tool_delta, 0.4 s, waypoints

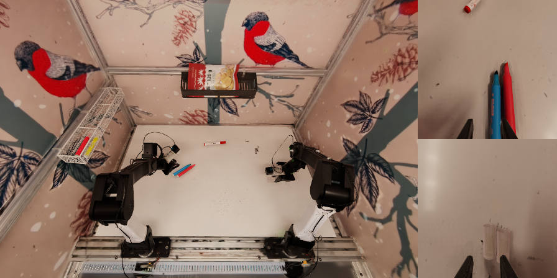R 368 836 416, -32 95 -1, -13 -3 99, 27. L -173 795 481, 53 71 46, 65 1 -76, 26. Camera 874, 1 77 64, 100 -1 0

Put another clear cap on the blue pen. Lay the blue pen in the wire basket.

R500500500500500500501 L480506535497503504501
